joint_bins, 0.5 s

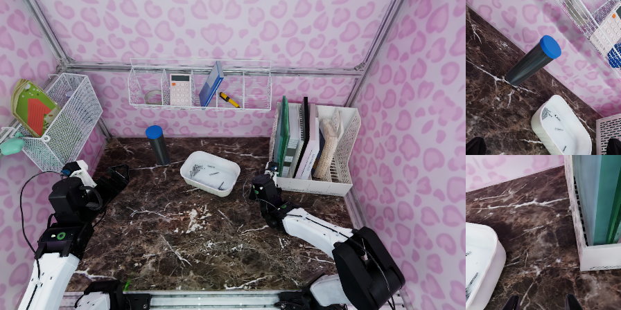R joints 31 81 41 5 26 32, 371 -166 138, 85 0 -53, -13 -97 -21, 34. L joints 3 44 43 -18 9 -42, 306 298 282, 94 -9 -34, 17 -72 67, 92. Camera -107 -46 876, 64 -1 -77, -1 -100 1

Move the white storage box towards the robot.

135 185 220 42 109 170 95 128 128 128 128 128 128 255
